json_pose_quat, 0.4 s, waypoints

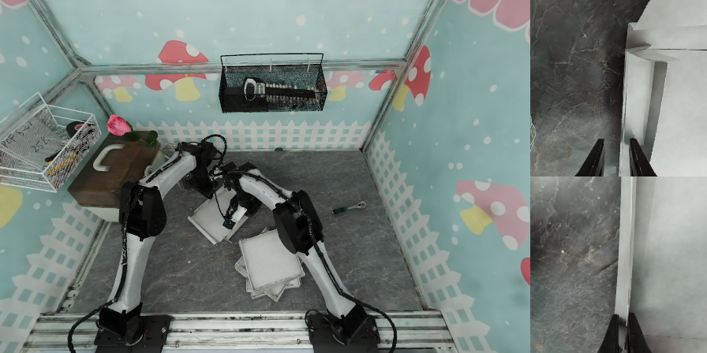R 374 -11 26, -1 -1 -100, 56 83 -1, 7. L 455 156 38, -1 0 -100, -60 -80 0, 20. Camera -53 -79 796, 62 0 -78, 0 -100 0
{"right": {"position": [0.374, -0.011, 0.026], "rotation": [0.003, -0.295, -0.955, 0.004], "gripper": 0.007}, "left": {"position": [0.455, 0.156, 0.038], "rotation": [0.000, 0.948, -0.318, -0.005], "gripper": 0.020}}

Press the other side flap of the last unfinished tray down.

{"right": {"rotation": [0.002, -0.295, -0.955, 0.004], "gripper": 0.003}, "left": {"position": [0.452, 0.156, 0.020], "rotation": [0.001, 0.948, -0.318, -0.009]}}
